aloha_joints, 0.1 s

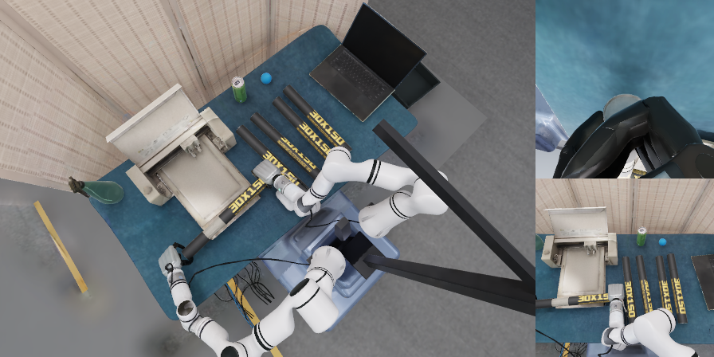R joints 111 -111 10 -77 36 73 -38, 378 65 63, -12 46 -88, 99 8 -9, 48, tips -27 93 121, -37 132 138, -36 83 85, -46 84 66, -63 80 59. L joints -1 -79 -67 -60 43 -23 54, 349 490 69, -14 -52 -84, 97 8 -21, 47, tips 7 91 121, 21 130 144, 23 80 81, 36 84 68, 53 80 60. Camera 188 199 1258, 15 -13 -98, -65 -76 0
[-0.010, -1.380, -1.171, -1.047, 0.757, -0.408, 0.950, 0.50, 0.007, 0.091, 0.121, 0.021, 0.130, 0.144, 0.023, 0.080, 0.081, 0.036, 0.084, 0.068, 0.053, 0.080, 0.060, 1.931, -1.942, 0.177, -1.346, 0.630, 1.275, -0.663, 0.49, -0.027, 0.093, 0.121, -0.037, 0.132, 0.138, -0.036, 0.083, 0.085, -0.046, 0.084, 0.066, -0.063, 0.080, 0.059]

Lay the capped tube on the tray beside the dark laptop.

[-0.005, -1.309, -1.035, -1.245, 0.775, -0.224, 0.818, 0.25, 0.007, 0.091, 0.121, 0.021, 0.130, 0.144, 0.023, 0.080, 0.081, 0.036, 0.084, 0.068, 0.053, 0.080, 0.060, 1.935, -1.931, 0.182, -1.357, 0.632, 1.281, -0.664, 0.24, -0.027, 0.092, 0.122, -0.037, 0.132, 0.139, -0.036, 0.083, 0.085, -0.046, 0.084, 0.066, -0.063, 0.080, 0.059]
